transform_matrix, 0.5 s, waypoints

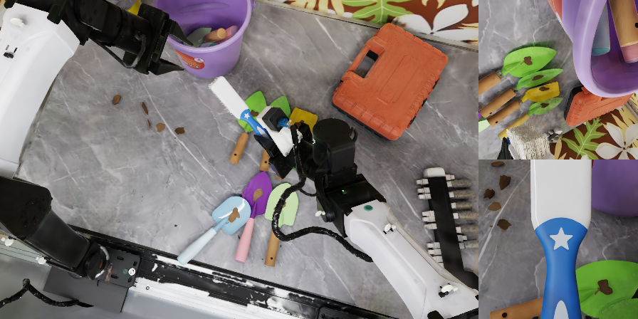R 346 6 124, 39 77 -50, 89 -45 0, 22. L 425 188 228, 27 -54 -80, 88 -19 43, 46. Camera 146 3 756, 21 6 -98, 25 -97 0
right matrix: 0.227 0.891 0.392 0.346 0.448 -0.453 0.771 0.006 0.865 0.000 -0.502 0.124; gripper: 0.022
left matrix: 0.387 0.881 0.272 0.425 0.821 -0.194 -0.538 0.188 -0.421 0.431 -0.798 0.228; gripper: 0.046

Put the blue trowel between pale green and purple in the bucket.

right matrix: 0.227 0.891 0.393 0.347 0.445 -0.454 0.772 0.007 0.866 0.000 -0.500 0.125; gripper: 0.000
left matrix: 0.807 0.448 0.384 0.311 0.587 -0.674 -0.448 0.166 0.058 0.587 -0.808 0.196; gripper: 0.047
